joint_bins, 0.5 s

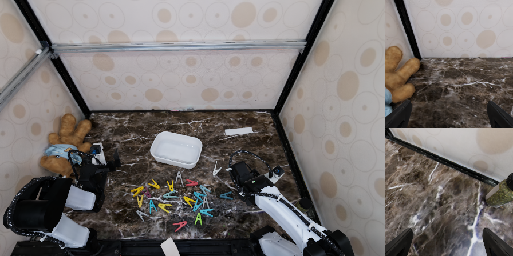R joints 22 60 33 -50 49 75, 210 -359 121, 41 -65 -64, -86 -52 -2, 88. L joints -2 91 12 72 -9 4, 369 322 139, 98 13 -13, 12 -99 -9, 92. Camera -123 -63 883, 64 0 -77, -1 -100 0

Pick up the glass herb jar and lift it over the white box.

102 155 138 101 130 185 243 128 128 128 128 128 128 255
